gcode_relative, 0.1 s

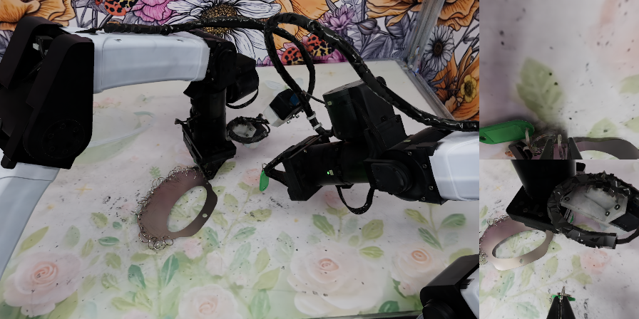R 245 -107 101, 49 64 -59, 69 -70 -18, 2. L 327 5 21, -5 9 -99, -91 -41 1, 12. Camera -137 -39 512, 71 -3 -71, -6 -100 -2

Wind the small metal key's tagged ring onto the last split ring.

T1 G91 G1 X0.0 Y0.0 Z0.0 A0.0 B0.0 C0.0 S0.0
T2 G91 G1 X-2.1 Y1.2 Z1.9 A-3.4 B-1.5 C-0.1 S10.8
